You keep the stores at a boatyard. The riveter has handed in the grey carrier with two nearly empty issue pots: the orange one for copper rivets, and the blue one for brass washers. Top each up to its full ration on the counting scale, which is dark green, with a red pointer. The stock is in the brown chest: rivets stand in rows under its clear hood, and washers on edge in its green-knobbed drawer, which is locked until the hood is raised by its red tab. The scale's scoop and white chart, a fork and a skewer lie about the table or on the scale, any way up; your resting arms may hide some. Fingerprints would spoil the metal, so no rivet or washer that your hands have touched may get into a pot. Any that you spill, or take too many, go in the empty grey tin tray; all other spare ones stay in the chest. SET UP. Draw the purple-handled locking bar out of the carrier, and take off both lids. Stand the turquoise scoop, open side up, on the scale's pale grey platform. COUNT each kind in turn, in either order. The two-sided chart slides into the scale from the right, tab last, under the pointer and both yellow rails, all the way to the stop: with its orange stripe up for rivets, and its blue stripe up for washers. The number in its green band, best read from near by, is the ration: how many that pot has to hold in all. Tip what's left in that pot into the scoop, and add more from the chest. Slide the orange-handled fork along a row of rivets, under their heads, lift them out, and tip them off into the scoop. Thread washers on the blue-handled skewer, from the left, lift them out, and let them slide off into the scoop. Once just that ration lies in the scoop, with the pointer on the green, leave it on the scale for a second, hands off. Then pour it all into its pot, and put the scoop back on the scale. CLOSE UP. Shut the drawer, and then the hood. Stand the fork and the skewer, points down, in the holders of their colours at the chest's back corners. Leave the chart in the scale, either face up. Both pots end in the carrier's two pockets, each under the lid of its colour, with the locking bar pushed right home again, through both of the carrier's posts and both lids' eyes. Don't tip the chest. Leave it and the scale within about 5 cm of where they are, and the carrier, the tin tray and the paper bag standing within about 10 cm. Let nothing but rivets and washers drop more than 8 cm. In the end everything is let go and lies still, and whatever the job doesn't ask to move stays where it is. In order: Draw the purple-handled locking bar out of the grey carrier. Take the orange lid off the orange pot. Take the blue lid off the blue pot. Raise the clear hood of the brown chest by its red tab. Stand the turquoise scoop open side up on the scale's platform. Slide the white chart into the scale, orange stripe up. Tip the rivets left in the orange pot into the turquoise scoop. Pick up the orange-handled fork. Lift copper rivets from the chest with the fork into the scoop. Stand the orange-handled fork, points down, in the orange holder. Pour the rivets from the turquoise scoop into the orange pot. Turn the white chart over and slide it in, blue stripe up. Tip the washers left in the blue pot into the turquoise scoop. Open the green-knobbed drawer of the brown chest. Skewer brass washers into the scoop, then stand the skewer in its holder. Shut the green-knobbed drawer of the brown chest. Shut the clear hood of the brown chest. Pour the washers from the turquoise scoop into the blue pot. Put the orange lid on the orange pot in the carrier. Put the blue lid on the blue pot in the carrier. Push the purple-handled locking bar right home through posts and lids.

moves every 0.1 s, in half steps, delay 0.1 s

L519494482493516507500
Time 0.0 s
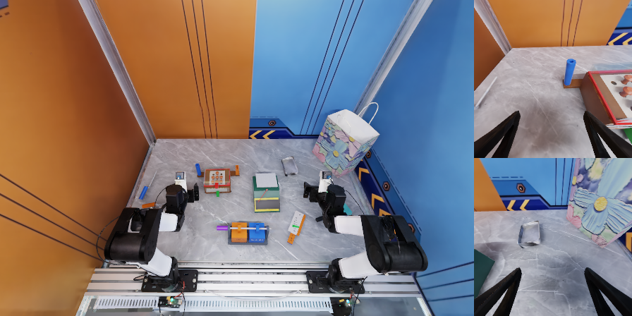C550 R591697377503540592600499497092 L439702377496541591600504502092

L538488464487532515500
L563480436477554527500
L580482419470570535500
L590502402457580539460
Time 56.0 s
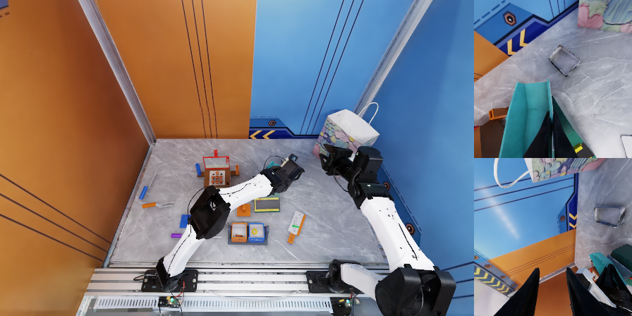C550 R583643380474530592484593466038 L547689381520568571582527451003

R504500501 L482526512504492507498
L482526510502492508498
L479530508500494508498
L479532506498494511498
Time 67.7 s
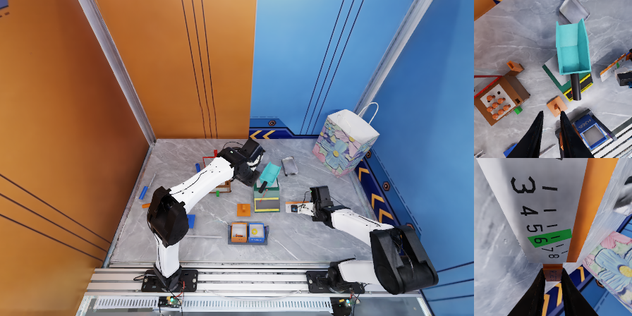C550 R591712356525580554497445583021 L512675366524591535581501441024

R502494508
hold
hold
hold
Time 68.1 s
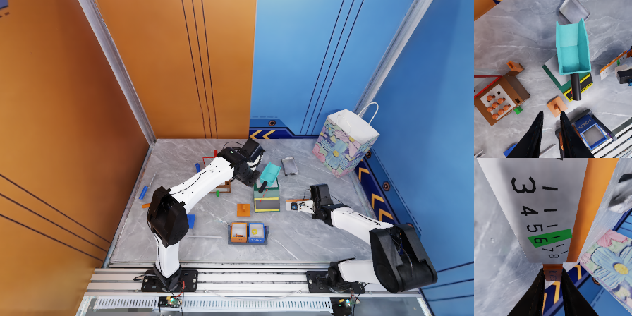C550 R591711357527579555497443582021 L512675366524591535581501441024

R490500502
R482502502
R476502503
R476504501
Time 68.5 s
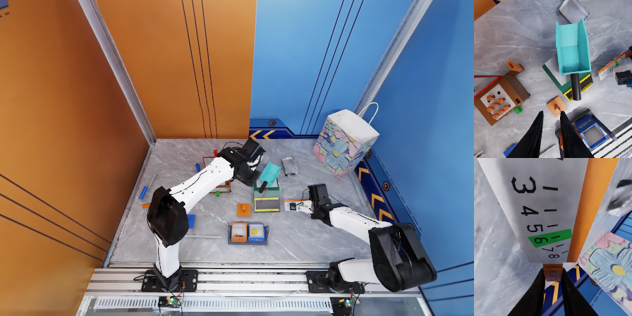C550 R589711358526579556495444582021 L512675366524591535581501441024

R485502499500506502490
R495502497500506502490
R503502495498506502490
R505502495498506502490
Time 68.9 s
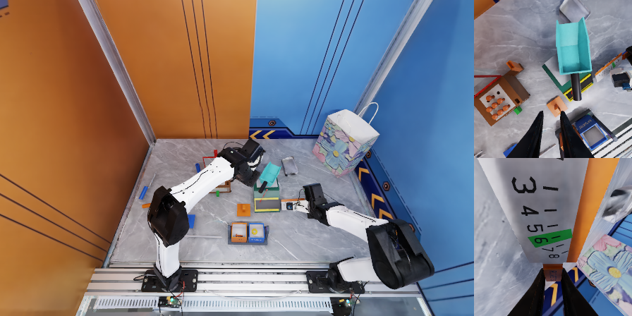C550 R586711358526578556494443582021 L512676366524591535581501441024

R503502495
R505504495
R503504495
R503502495
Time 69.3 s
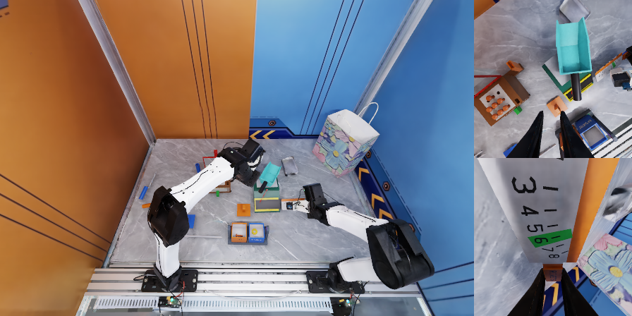C550 R586711358526579556496443582021 L512676366524591535581501441024

R502502498
hold
hold
hold
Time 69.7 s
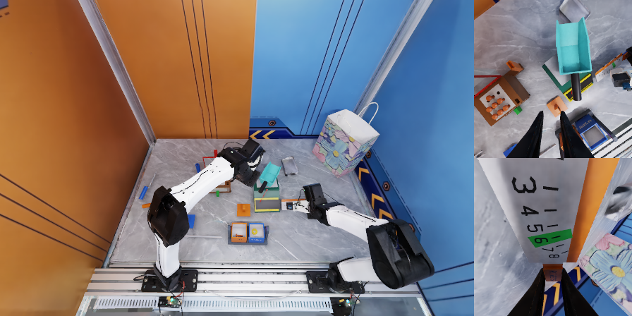C550 R586712358526579555497443582021 L512676366524591535581501441024

R492500502
R484498501504502499490
R480500504
R476504505
R485502505
R493500504
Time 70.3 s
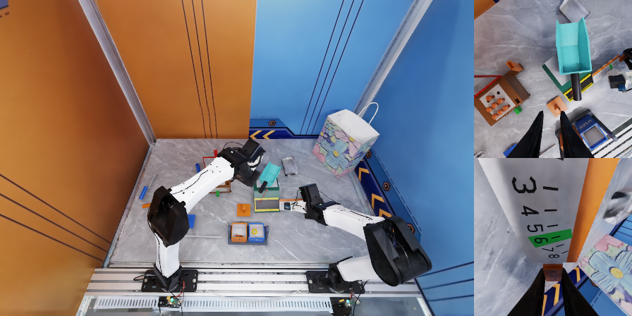C550 R583712358527579555497443582021 L512676366524591535581501441024

R496496503
R496496503
R496496503
R496496503
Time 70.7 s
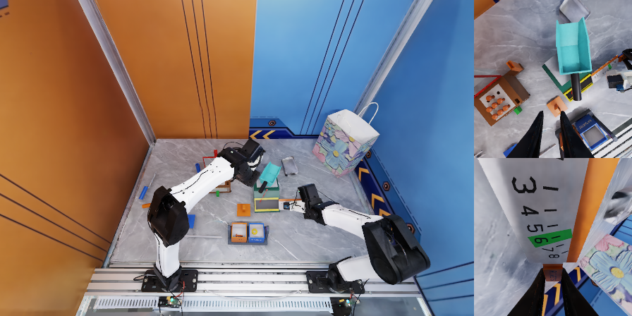C550 R583712358528579555498443582021 L512676366524591535581501441024

R496496503
R498496502
R499496504
R499498504
R499498504
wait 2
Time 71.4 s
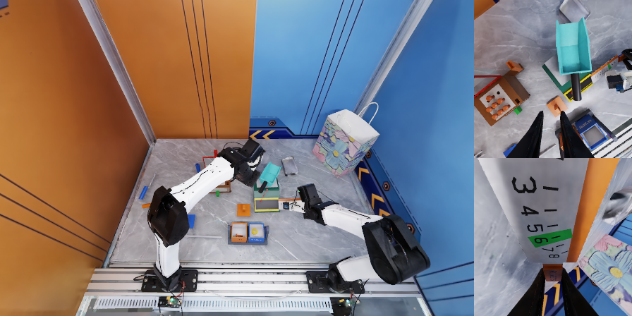C550 R583712358528578556498442582021 L512676366524591535581501441024

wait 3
R498500500
R496502501
R494502501
R492504500
R492506500
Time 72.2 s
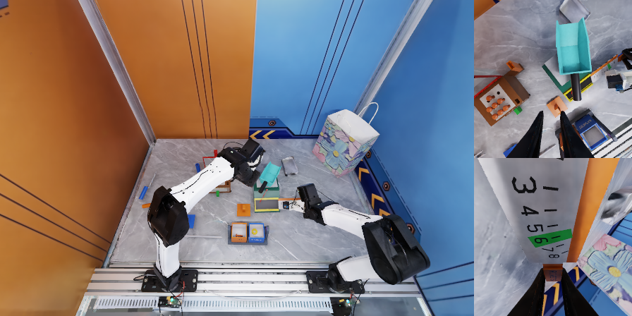C550 R583712359528578557498442581021 L513676366524591535581501441024

R490504500
R490504500
R489504498
R489504498
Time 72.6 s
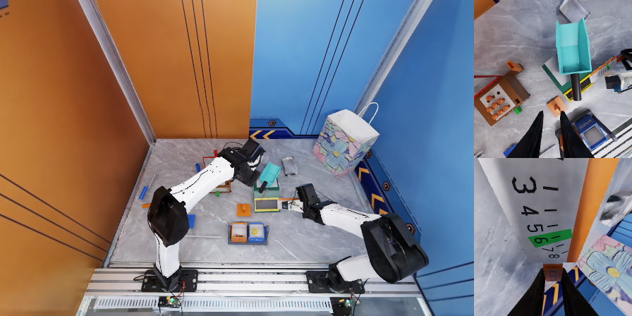C550 R582712359528577557497441581021 L513676366524591535581501441024

R489504496
R485504497
R483506497
R479506498
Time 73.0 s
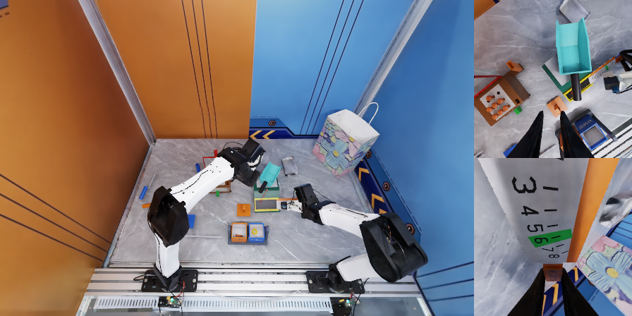C550 R580712359528577557497442581021 L513676366524591535581501441024

R479506498499500504490
R487504496
R493504497
R495504497
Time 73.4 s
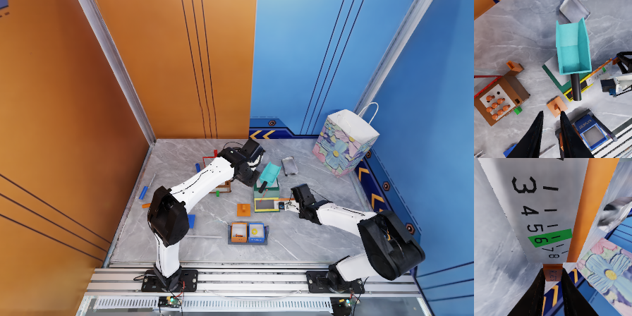C550 R578712359527577557496441581021 L513676366524591535581501441024

R495504497
R495504497
R496504499
R498502498
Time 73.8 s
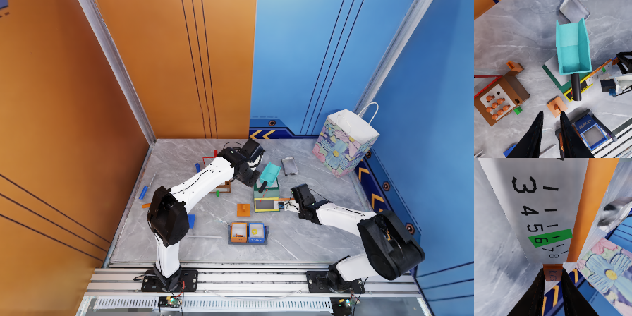C550 R578712359527577557497441581021 L513676366524591535581501441024

hold
hold
hold
R494502499498500502508
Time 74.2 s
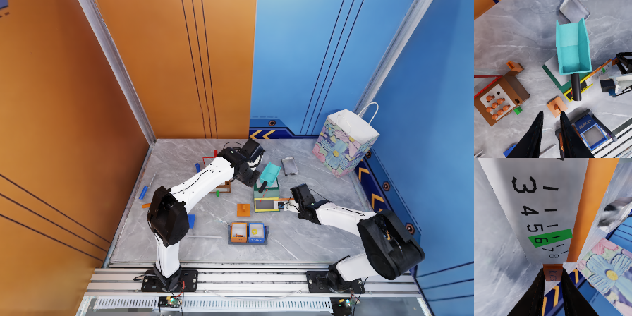C550 R577712359527578557497442581021 L513676366524591535581501441024

R487502498
R484502499
R482500500
R484500499
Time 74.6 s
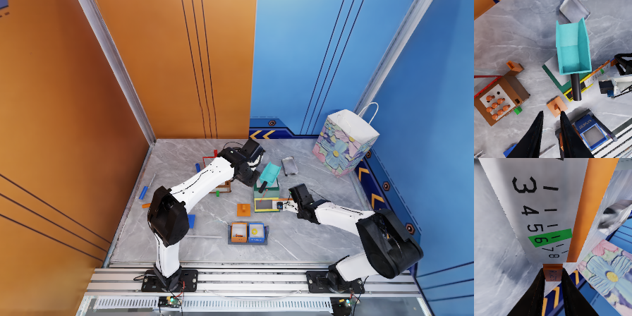C550 R576713359526578556498442582022 L513676366524591535581501441024

R487500498
R487500498
R489500498
R490500500
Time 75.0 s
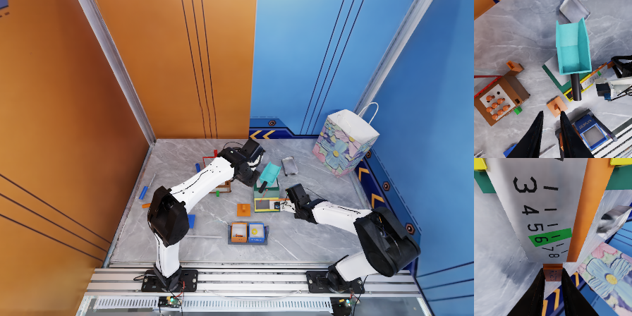C550 R572713359525579556498442582022 L513676366524591535581501441024

R492500500
R492498500
R494498499
R494498499
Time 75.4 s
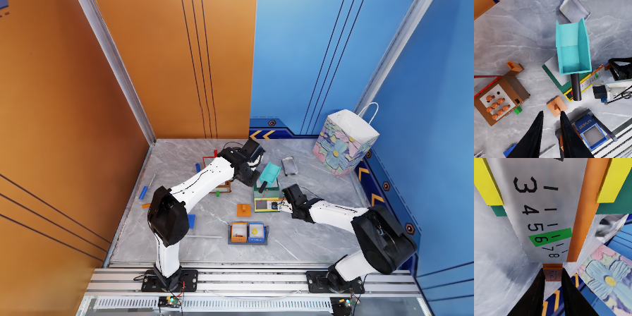C550 R569713359524579556498443582022 L513676366524591535581501441024

R494500499
R494498499
R494498499
R494498499
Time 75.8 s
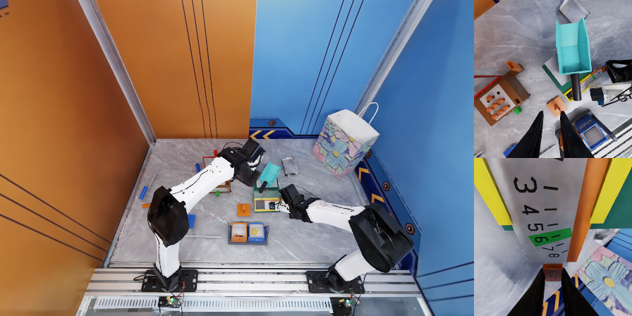C550 R566713359524579556498443582022 L513676366524591535581501441024

R494498499
R494500499
R494498499
R496498501
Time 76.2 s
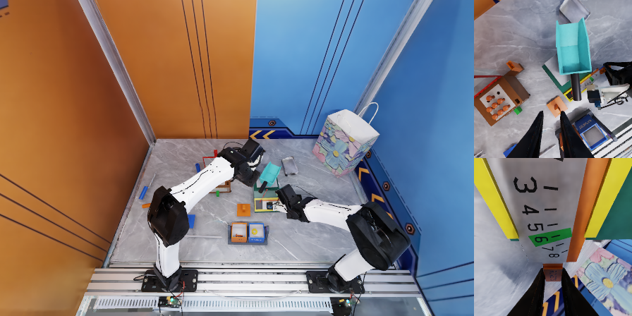C550 R564713359524579556498443582022 L513676366524591535581501441024

R496498499
R494500499
R494498501
R494498501
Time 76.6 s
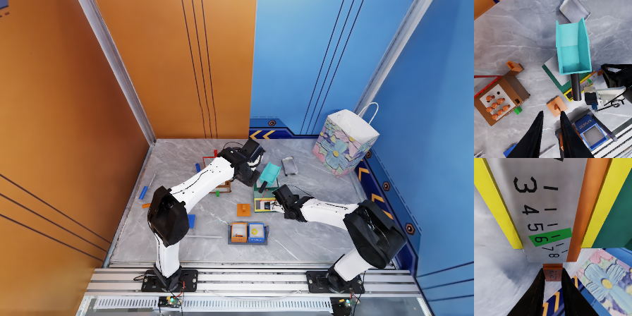C550 R561713358524579556498443582022 L513676366524591535581501441024

R496498499
R496498499
R494498499
R494500501501502496500
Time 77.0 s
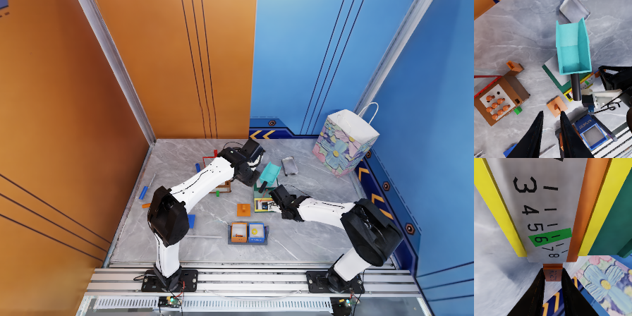C550 R559713358524579556498443582022 L513676366524591535581501441024

R496500501
R496500501
R494500499
R492500502
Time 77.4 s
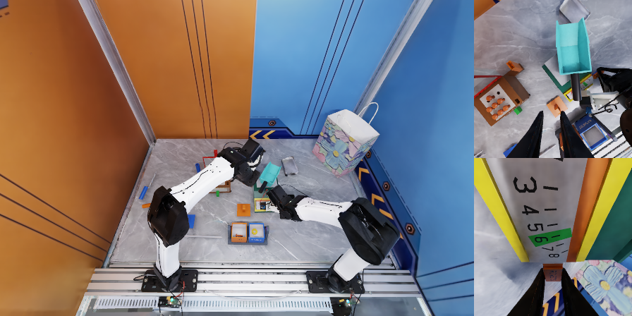C550 R557713358524580556498443582022 L513676366524591535581501441024

R492500502
R488500500
R486500501
R486500501
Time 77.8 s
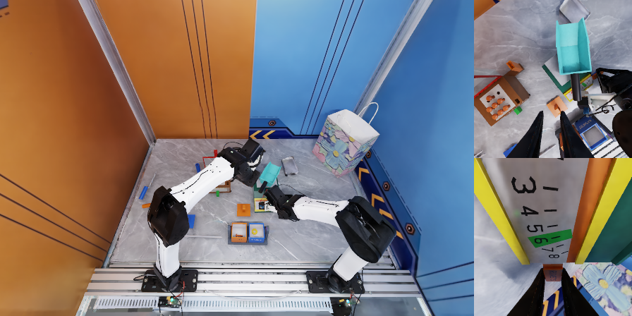C550 R556713358527579556498443582022 L513676366524591535581501441024

R486502501
R486502501
R486502501
R486502501
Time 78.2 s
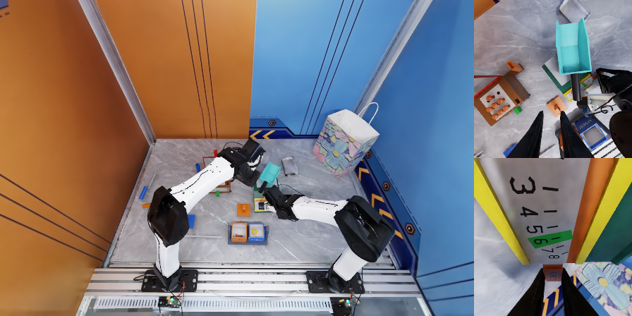C550 R556713358528578556498443582022 L513676366524591535581501441024

R486502503
R488502502
R488500502501496504500
R488500502501496506500
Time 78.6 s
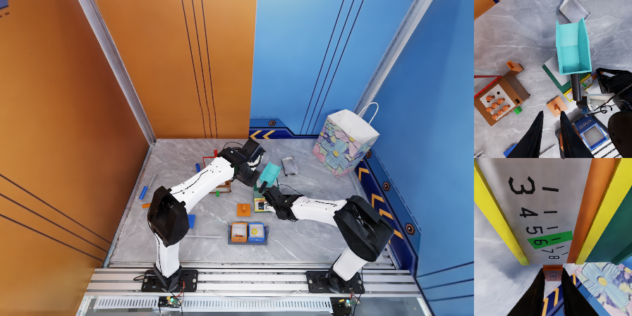C550 R556713358529578556498442582022 L513676366524591535581501441024

R488500502501496506500
R488500502501496504490 L474508493490500502500
R488500502501496504490 L449516488480500504500
R488500502501496504523 L408528468465504507500
R488500502501496506524 L372540452453506509500
R487480486500498502516 L376522423465530497540
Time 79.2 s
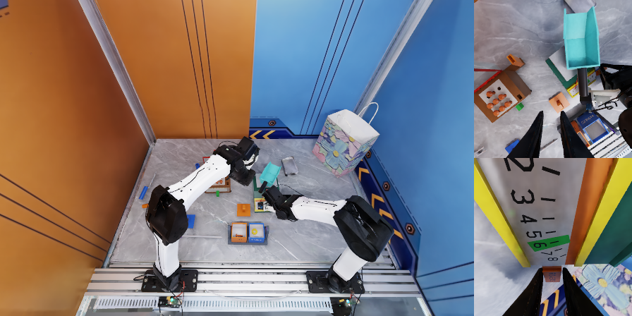C550 R553713359525578557498442581035 L505678366523594527582497442024

R508462468497502495500 L398492400483554479540
R509448455496504493500 L437460392515570462540
R511438453498506492500 L468442404540576453522
R525456464498508490500 L490452420554574452513
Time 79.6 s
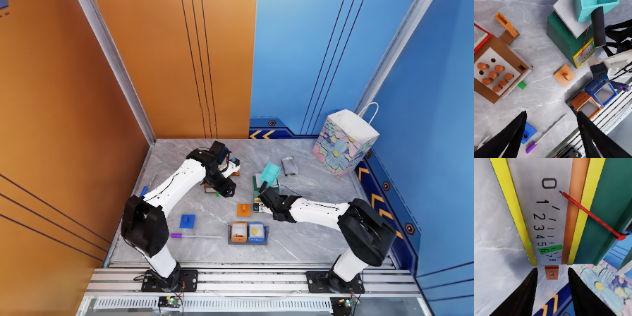C550 R547709356519579558497441581043 L487679353533593514569486429078

R540478474495510487500 L499464433562572453500
R547494482495510485500 L489504433556564452500
R544494487497510486500 L477534427549558451500
R541492490499508486500 L483574428532552447500
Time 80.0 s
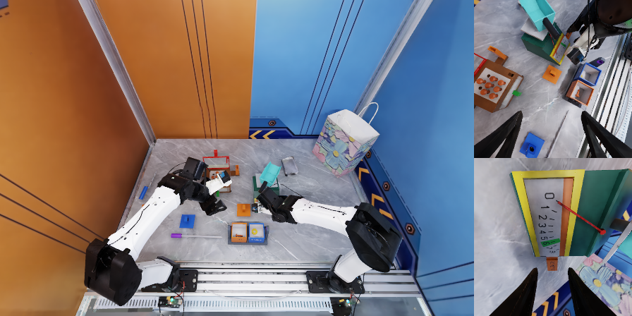C550 R546705353519580557498442581043 L481678340557579522543494410085

R539492492500508488500 L496596431519550441500
R535492493500506488500 L521598434519556433500
R527494494500506492500 L538588433526558427500
R520498496501504494500 L544554444535554432500
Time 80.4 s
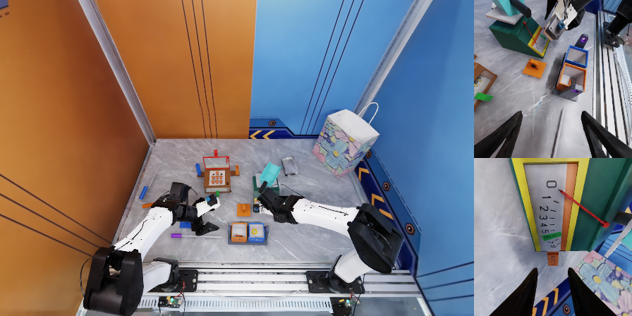C550 R549704352522579557497442582043 L478698329578562510523487404085

R514502497 L541526459541544439500
R508504498 L529494482538528454500
R505504497 L518482490528518468500
R502504498 L511478492518510478500
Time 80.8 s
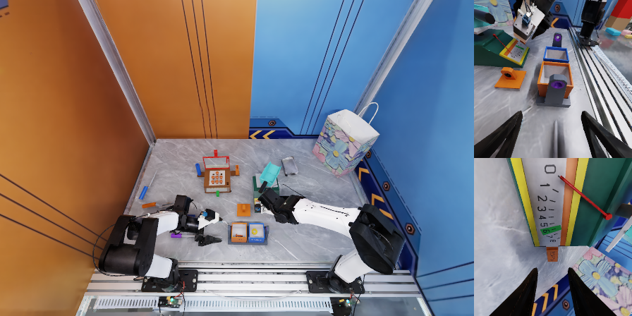C550 R551704352525578557497442581043 L483706324591542499502495400085

L506484489507506484500
L503490485502504487500
L503492483498502490500
L501496484496502493500
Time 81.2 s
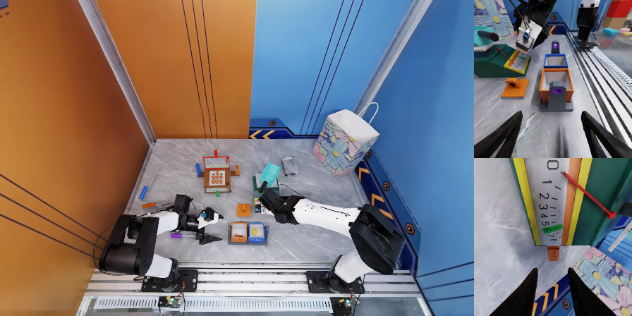C550 R551704352525578557497442581043 L484704324593537500499502400085

L500498488495500495500
L499498494
hold
hold
